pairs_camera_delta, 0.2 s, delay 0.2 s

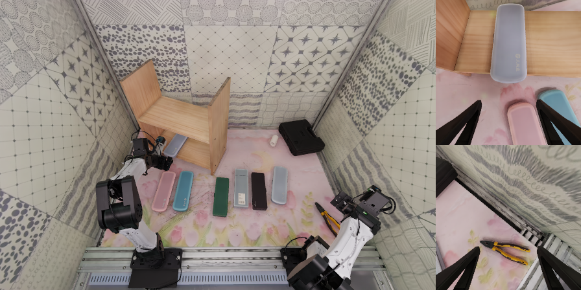R 542 258 755, 49 16 85, 64 60 -48, 92. L -281 72 958, 20 0 98, 94 28 -19, 89. Camera 898, 1 -63 -78

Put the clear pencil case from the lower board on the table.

R: position x=+0 y=+0 z=+0 rotation rx=-0.1 ry=-0.1 rz=+0.0 | L: position x=+3 y=-3 z=+0 rotation rx=-0.1 ry=+1.8 rz=-0.1 grip=+1
